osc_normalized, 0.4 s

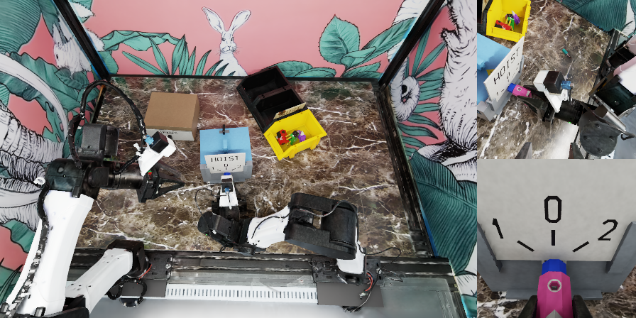R 235 47 67, 96 9 -27, 10 -99 1, 25. L 167 160 268, 19 -81 -56, -86 -41 30, 29. Camera -97 6 875, 47 1 -88, 2 -100 0

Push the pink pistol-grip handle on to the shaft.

[0.000, 0.000, 0.000, -0.010, 0.002, -0.003, 0.19, 0.000, 0.000, 0.000, 0.000, 0.000, 0.000, 0.37]
